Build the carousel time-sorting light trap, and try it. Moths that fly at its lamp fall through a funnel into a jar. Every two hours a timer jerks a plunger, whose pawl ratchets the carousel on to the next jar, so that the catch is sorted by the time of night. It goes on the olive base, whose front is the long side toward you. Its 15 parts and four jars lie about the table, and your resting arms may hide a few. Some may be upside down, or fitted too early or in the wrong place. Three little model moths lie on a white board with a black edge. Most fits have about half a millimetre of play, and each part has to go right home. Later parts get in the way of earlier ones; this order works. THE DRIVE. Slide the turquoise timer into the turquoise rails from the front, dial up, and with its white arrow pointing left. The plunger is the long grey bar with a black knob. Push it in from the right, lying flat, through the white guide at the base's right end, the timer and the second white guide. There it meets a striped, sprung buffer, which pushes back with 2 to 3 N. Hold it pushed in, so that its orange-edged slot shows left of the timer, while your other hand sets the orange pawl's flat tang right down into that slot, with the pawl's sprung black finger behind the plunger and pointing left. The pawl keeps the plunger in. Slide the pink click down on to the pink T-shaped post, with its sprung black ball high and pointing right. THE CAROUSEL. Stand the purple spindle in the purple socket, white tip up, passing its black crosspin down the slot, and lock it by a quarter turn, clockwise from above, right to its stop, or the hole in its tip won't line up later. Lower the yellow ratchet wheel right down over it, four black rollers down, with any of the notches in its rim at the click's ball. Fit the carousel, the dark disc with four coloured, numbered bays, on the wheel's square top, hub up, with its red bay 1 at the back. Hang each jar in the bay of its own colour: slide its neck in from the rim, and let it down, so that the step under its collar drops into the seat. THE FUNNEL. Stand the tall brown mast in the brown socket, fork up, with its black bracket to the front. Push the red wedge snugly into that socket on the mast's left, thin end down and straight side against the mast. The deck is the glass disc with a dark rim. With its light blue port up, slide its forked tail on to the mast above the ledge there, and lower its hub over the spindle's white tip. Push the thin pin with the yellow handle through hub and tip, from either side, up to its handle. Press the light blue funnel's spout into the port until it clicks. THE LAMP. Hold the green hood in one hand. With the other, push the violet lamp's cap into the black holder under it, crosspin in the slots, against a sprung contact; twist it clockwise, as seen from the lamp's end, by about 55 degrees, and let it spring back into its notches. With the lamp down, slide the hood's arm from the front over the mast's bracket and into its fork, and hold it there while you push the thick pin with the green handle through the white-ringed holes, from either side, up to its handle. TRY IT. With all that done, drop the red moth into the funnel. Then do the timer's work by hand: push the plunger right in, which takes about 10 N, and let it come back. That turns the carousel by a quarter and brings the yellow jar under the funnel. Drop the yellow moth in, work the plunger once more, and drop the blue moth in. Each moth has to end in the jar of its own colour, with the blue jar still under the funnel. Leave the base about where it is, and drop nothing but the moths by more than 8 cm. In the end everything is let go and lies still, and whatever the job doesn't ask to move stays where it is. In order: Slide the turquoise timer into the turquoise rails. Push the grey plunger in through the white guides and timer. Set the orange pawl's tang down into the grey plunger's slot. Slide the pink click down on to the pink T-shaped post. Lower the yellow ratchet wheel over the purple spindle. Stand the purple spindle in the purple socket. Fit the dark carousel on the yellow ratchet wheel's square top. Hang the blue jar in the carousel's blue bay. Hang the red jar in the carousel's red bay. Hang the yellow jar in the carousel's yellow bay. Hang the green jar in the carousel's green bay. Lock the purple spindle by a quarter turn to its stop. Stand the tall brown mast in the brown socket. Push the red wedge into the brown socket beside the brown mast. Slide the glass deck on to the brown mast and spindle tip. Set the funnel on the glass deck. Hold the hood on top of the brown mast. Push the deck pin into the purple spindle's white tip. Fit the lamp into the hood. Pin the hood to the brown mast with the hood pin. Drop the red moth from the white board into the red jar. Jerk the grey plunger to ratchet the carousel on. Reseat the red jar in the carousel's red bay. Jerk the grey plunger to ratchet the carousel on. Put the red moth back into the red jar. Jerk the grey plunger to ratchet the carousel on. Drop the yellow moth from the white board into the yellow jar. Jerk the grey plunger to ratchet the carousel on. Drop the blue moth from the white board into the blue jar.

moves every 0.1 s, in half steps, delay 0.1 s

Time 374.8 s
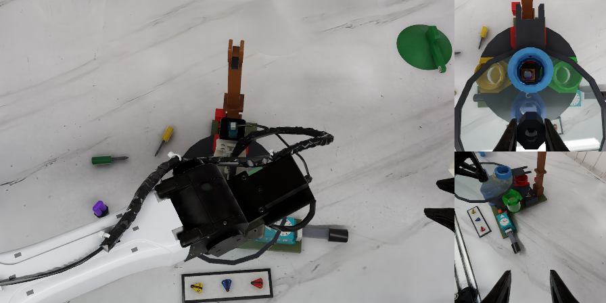C566 R575660304433562541552500585040 L507673309505590544600499491026

L500464546518500497490
L500460542520500497490
L499458538520500495490
L501458536520500495490
L501458536520498495490
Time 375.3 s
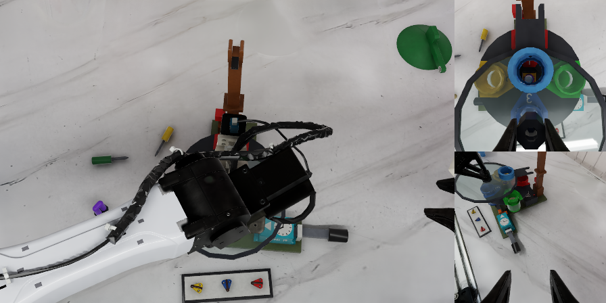C566 R575660304433562541552500585040 L507674311504590544600500491026

L501458536520498495490
L501458536520498495490
L501460536520498495490
L501464532517496494490
L496478515512498498490
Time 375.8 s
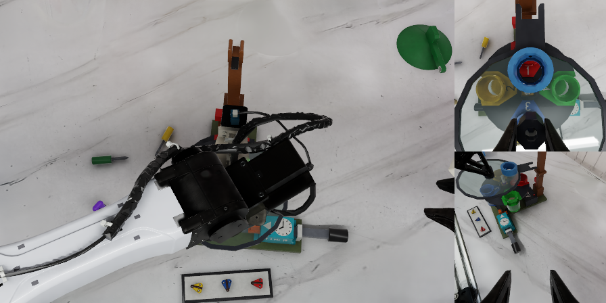C566 R575660304433562541552500585040 L508670316506587550600498492026

L494492497
L492496489
L494498489
L494498489
L494502489
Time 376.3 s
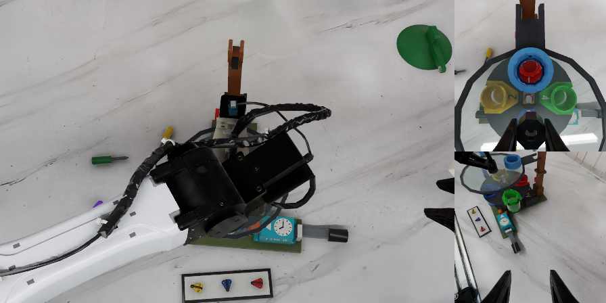C566 R575660304433562541552500585040 L507669317506585553600498492026

L495506491
L495508493
L495508495
L497508494
L499506496
